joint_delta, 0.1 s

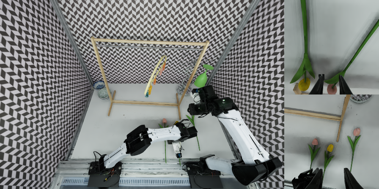R joints 14 72 82 -71 0 8, 279 -228 266, 44 11 -89, 14 -99 -6, 36. L joints -73 134 114 -67 -14 96, 174 -129 51, 24 3 -97, -17 98 -1, 28. Camera -108 72 902, 62 0 -78, 0 -100 0

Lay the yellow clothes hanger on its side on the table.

R500500500500500500501 L537387380586498379499
